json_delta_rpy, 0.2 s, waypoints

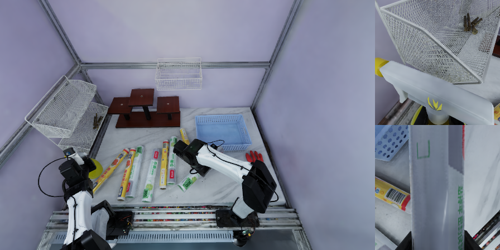R 211 -144 140, 23 -28 -93, -73 -68 2, 47. L 244 461 167, 76 47 -44, 53 -85 0, 20. Camera -119 -71 884, 63 0 -78, -1 -100 -1

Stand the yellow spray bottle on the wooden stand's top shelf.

{"right": {"position": {"x": 0.1, "y": -0.2, "z": 0.0}, "grip": 0.02}, "left": {"position": {"x": 6.4, "y": 3.6, "z": 39.9}, "rotation": {"roll": 4.1, "pitch": -5.7, "yaw": -0.7}, "grip": 0.00}}
